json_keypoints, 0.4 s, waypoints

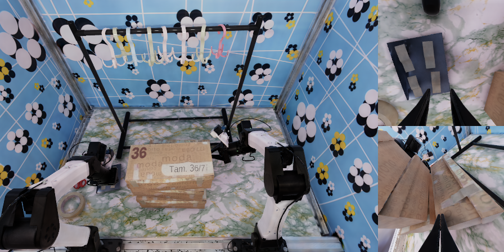R 332 -131 138, -2 91 -40, 84 -21 -50, 0. L 257 294 47, 20 -6 -98, 0 -100 7, 35. Camera -118 -51 879, 64 1 -77, 0 -100 -1
{"right": {"points": [334.4, -241.1, 186.9, 324.0, -129.3, 143.4, 340.8, -133.4, 133.3]}, "left": {"points": [233.1, 302.0, 164.7, 257.4, 266.9, 49.3, 257.3, 321.6, 45.6]}}

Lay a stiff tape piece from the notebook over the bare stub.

{"right": {"points": [335.9, -241.1, 181.8, 326.1, -132.1, 131.6, 343.0, -136.9, 122.0]}, "left": {"points": [235.0, 303.5, 166.5, 264.9, 276.6, 50.1, 261.2, 332.5, 49.7]}}
